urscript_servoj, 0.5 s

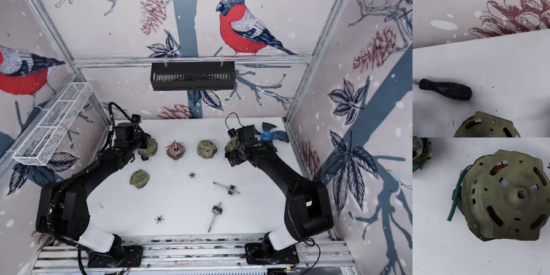R joints 16 88 65 -33 6 -14, 385 -209 149, 56 7 -83, 41 -89 20, 93. L joints -8 90 61 -2 -5 3, 469 247 199, 86 -2 -52, -9 -99 -11, 30. Camera -121 -56 880, 64 0 -77, -2 -100 -1
servoj([0.2816, 1.5327, 1.1389, -0.5689, 0.1007, -0.2443]) # right
rq_move(0) # right
servoj([-0.1385, 1.5774, 1.0717, -0.0320, -0.0931, 0.0483]) # left
rq_move(171) # left

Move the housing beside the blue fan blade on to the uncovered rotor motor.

servoj([0.1757, 1.5744, 1.1762, -0.4694, -0.0495, -0.0158]) # right
rq_move(167) # left
